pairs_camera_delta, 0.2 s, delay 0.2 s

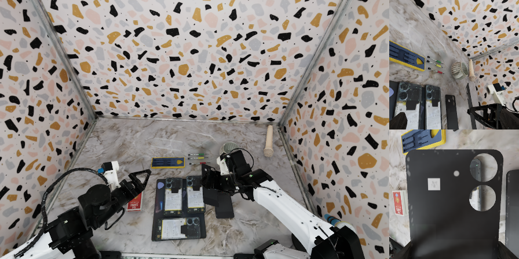R 63 220 752, -54 30 79, 82 38 42, 78. L -185 169 664, 49 -42 76, 57 -51 -65, 94. Camera 831, 3 -68 -74

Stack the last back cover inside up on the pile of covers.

R: position x=+46 y=+39 z=+39 rotation rx=+1.4 ry=+16.6 rz=-17.1 grip=-11 | L: position x=-36 y=-5 z=+14 rotation rx=+3.6 ry=-10.3 rz=+21.1 grip=-1
